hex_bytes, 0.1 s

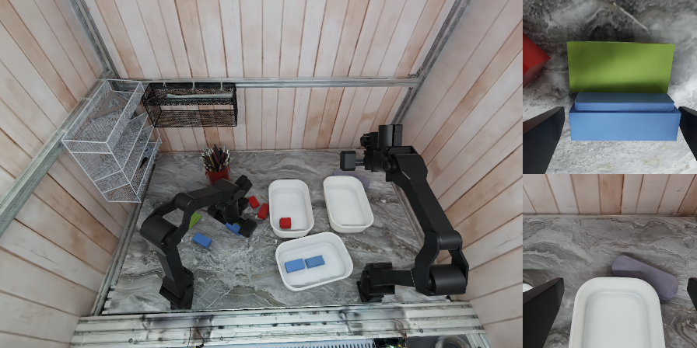R 339 600 566, -2 67 74, 100 0 3, 86. L -108 850 436, 0 100 0, 85 0 -53, 78. Camera 875, 0 77 64, 100 0 0

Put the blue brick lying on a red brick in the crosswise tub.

8008008008008008000007F67FF801800800800944
